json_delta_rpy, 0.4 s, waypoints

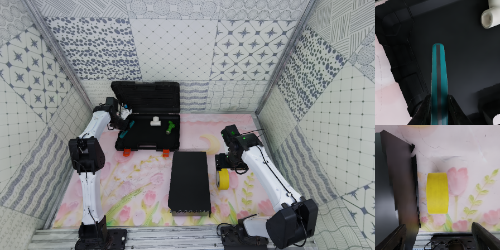R 242 -243 181, 12 0 -99, -1 -100 0, 79. L 553 295 79, 32 -16 -93, -34 -94 4, 19. Camera -89 -39 894, 63 -3 -78, -3 -100 2

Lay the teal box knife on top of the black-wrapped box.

{"right": {"position": {"x": 0.2, "y": 0.4, "z": 0.2}, "rotation": {"roll": -0.3, "pitch": 0.2, "yaw": 0.0}, "grip": 0.92}, "left": {"position": {"x": -34.0, "y": -43.7, "z": 70.1}, "rotation": {"roll": 0.4, "pitch": -4.7, "yaw": 1.2}, "grip": 0.09}}
